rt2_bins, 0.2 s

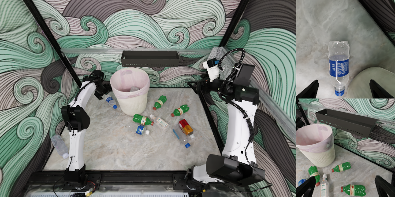R 392 -308 418, 77 53 -35, 57 -82 0, 94. L 561 270 116, 37 -3 -93, 62 -74 27, 86. Camera -59 -63 801, 65 0 -76, 0 -100 0

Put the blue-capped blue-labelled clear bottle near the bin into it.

0 128 128 128 128 128 128 0 131 128 103 129 130 128 20
